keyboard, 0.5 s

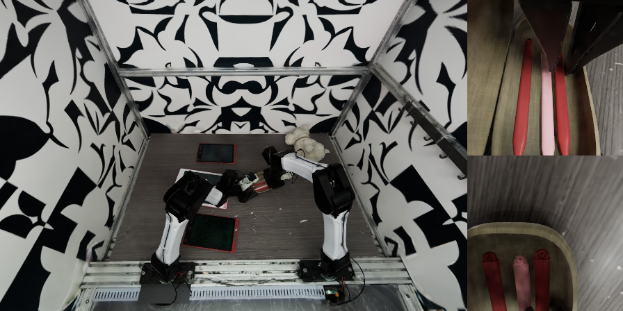R 196 861 496, -3 100 7, 35 7 -93, 15. L 112 874 478, 83 47 31, 36 -3 -93, 54. Camera 887, 1 78 62, 100 -1 0

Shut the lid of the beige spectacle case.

R> d1 r73 w4 i2 z4 L> x40
